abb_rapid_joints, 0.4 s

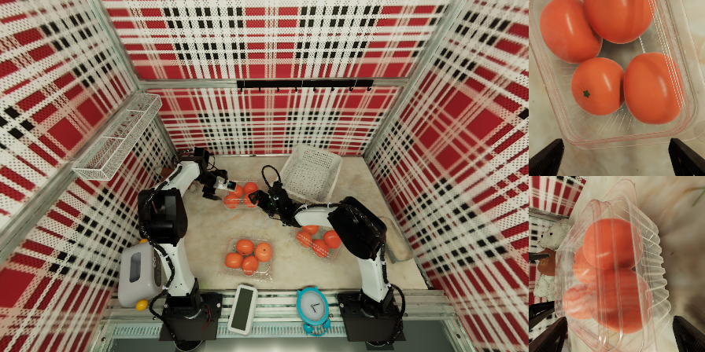R joints 42 122 68 22 -6 66, 398 87 64, 55 64 -53, -6 -61 -79, 94. L joints 0 118 96 -55 20 107, 445 251 99, 20 -35 -92, -91 27 -30, 94. Camera -51 54 796, 64 0 -77, -1 -100 0
T_ROB_R: MoveAbsJ [42.3,121.6,68.2,21.8,-5.6,66.3], vmax, fine, tool0;
T_ROB_R: g_MoveTo 94.4;
T_ROB_L: MoveAbsJ [0.2,118.1,95.9,-54.9,19.8,107.1], vmax, fine, tool0;
T_ROB_L: g_MoveTo 94.4;

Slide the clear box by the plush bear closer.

T_ROB_R: MoveAbsJ [41.7,111.7,56.9,28.4,-11.6,64.8], vmax, fine, tool0;
T_ROB_L: MoveAbsJ [-4.1,116.7,92.3,-59.1,29.5,105.8], vmax, fine, tool0;
